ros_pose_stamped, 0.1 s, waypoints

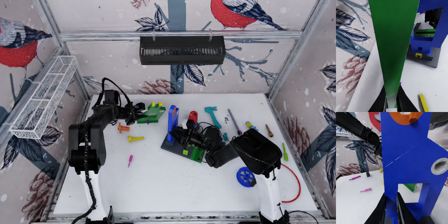R 381 48 143, 40 91 6, 92 -40 -3, 22. L 490 185 137, 35 -80 -49, -90 -15 -40, 16. Camera -126 71 876, 65 0 -76, -1 -100 0
right_pose: {position: {x: 0.3815, y: 0.0485, z: 0.1427}, orientation: {x: -0.580, y: -0.367, z: -0.602, w: 0.407}}
right_gripper: {position: 0.0217}
left_pose: {position: {x: 0.4904, y: 0.1846, z: 0.1369}, orientation: {x: 0.587, y: -0.632, z: 0.477, w: 0.169}}
left_gripper: {position: 0.0159}

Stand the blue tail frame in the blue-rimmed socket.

right_pose: {position: {x: 0.3823, y: 0.0480, z: 0.1441}, orientation: {x: -0.593, y: -0.374, z: -0.590, w: 0.401}}
right_gripper: {position: 0.0000}
left_pose: {position: {x: 0.4901, y: 0.1844, z: 0.1366}, orientation: {x: 0.586, y: -0.636, z: 0.474, w: 0.167}}
left_gripper: {position: 0.0000}
